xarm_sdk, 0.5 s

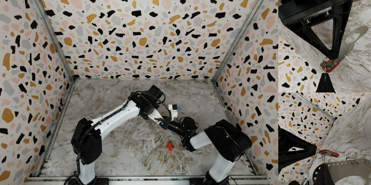R 316 -39 139, 51 86 -2, 45 -29 -84, 2. L 335 -15 174, 41 -28 -87, -55 69 -48, 2. Camera -115 75 875, 64 -2 -77, -1 -100 2
right.set_servo_cartesian([316.4, -39.5, 139.5, -91.1, -32.5, -30.1])
right.set_gripper_position(16)
left.set_servo_cartesian([335.4, -14.5, 173.6, -151.2, 7.5, -137.4])
left.set_gripper_position(17)

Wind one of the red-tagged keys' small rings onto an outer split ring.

right.set_servo_cartesian([314.0, -31.2, 137.4, -91.7, -27.2, -26.7])
right.set_gripper_position(5)
left.set_servo_cartesian([333.6, -5.2, 171.4, -155.8, 6.7, -137.1])
left.set_gripper_position(0)
